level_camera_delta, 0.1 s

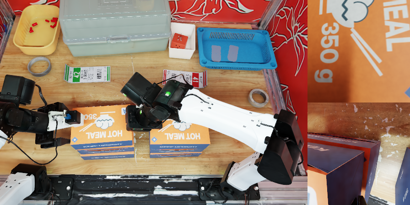R -30 704 290, -38 92 8, 92 37 14, 0. L -216 697 275, 55 82 19, 8 17 -98, 70. Camera 852, 4 88 47, 100 -5 0

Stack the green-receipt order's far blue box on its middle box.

R530515505499505486500 L472499506505494511499
